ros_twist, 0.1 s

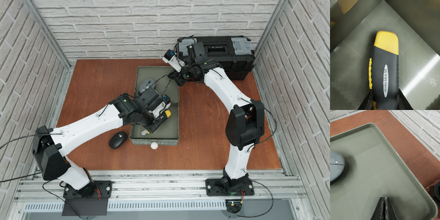R 449 -63 222, 40 65 -65, 85 -52 1, 0. L 234 8 174, 27 -30 -92, -73 -68 0, 31. Camera -141 -39 908, 51 1 -86, -1 -100 -2

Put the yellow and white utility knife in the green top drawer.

right_twist: {linear: {x: 0.000, y: 0.000, z: 0.000}, angular: {x: 0.00, y: 0.00, z: -0.05}}
right_gripper: {position: 0.000}
left_twist: {linear: {x: 0.000, y: 0.000, z: 0.000}, angular: {x: 0.00, y: 0.00, z: 0.00}}
left_gripper: {position: 0.026}
